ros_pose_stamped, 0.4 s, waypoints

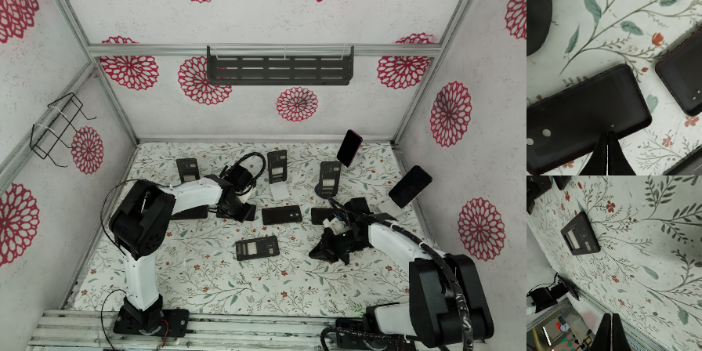R 193 -147 81, -3 70 -71, -22 -70 -68, 1. L 349 94 27, 23 -13 -96, -49 -87 0, 1. Camera -148 -35 867, 63 5 -78, 6 -100 -2
right_pose: {position: {x: 0.1927, y: -0.1470, z: 0.0810}, orientation: {x: -0.920, y: 0.096, z: 0.056, w: 0.377}}
right_gripper: {position: 0.0007}
left_pose: {position: {x: 0.3487, y: 0.0940, z: 0.0267}, orientation: {x: 0.958, y: -0.253, z: 0.130, w: 0.035}}
left_gripper: {position: 0.0013}

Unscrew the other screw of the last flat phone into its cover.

right_pose: {position: {x: 0.1931, y: -0.1469, z: 0.0811}, orientation: {x: -0.920, y: 0.096, z: 0.055, w: 0.377}}
right_gripper: {position: 0.0020}
left_gripper: {position: 0.0403}
